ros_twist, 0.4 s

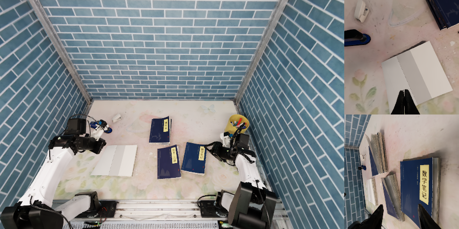R 263 -267 116, 51 60 -61, -16 -64 -76, 49. L 265 280 173, 47 -22 -85, -43 -90 0, 0. Camera -134 -58 887, 64 -1 -77, -1 -100 1

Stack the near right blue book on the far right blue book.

right_twist: {linear: {x: -0.019, y: -0.018, z: -0.065}, angular: {x: 0.00, y: 0.00, z: -0.01}}
right_gripper: {position: 0.050}
left_twist: {linear: {x: 0.000, y: 0.000, z: 0.000}, angular: {x: 0.00, y: 0.00, z: 0.00}}
left_gripper: {position: 0.000}
